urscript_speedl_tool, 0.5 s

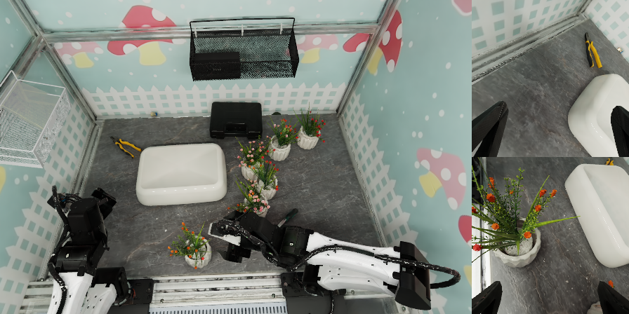R -29 801 259, -71 63 31, 21 -23 95, 92. L -442 763 342, -49 46 74, 64 -37 67, 91. Camera 957, 1 83 56, 100 -1 0

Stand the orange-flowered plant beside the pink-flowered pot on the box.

speedl(in_tool([0.002, -0.046, -0.017, 0.12, 0.03, 0.18]), a=5) # right
rq_move(0) # right
speedl(in_tool([0.050, -0.047, 0.001, 0.06, 0.10, 0.40]), a=5) # left
rq_move(1) # left
